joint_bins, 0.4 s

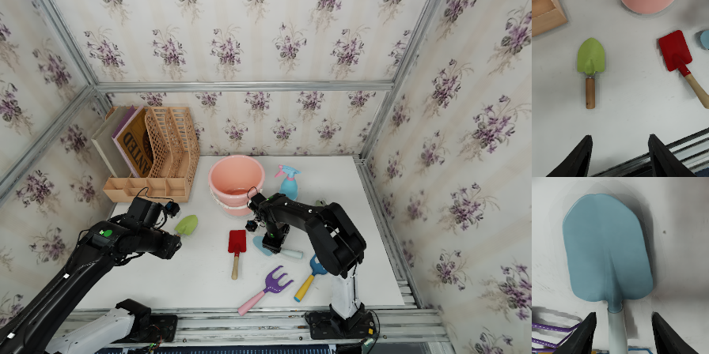R joints 37 112 73 -58 4 -27, 261 -118 31, -3 -12 -99, 91 -42 2, 53. L joints -21 57 54 -63 0 2, 206 223 177, 39 -14 -91, -39 -92 -2, 56. Camera -128 -61 875, 65 -2 -76, -2 -100 1

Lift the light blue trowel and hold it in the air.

127 129 127 130 127 127 149 131 128 128 128 130 133 163
